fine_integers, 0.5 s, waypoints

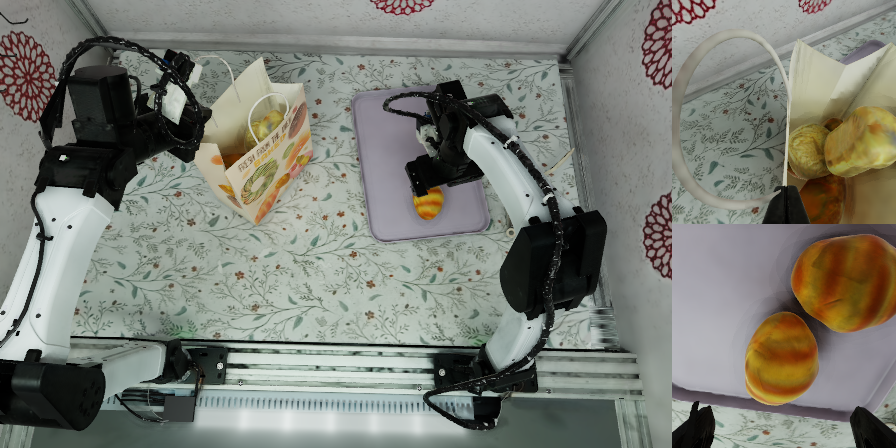R 363 -205 97, -3 0 -100, 32 -95 -1, 85. L 401 221 275, 69 -41 -60, -52 -85 -2, 2. Camera 35 1 874, 29 0 -96, 2 -100 1
36346,-20539,9699,-30981,-5135,460,8530,40138,22144,27456,25222,-7272,12657,163

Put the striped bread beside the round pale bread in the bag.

36808,-20439,2292,-31027,-4584,91,8572,40141,22151,27451,25222,-7263,12654,0
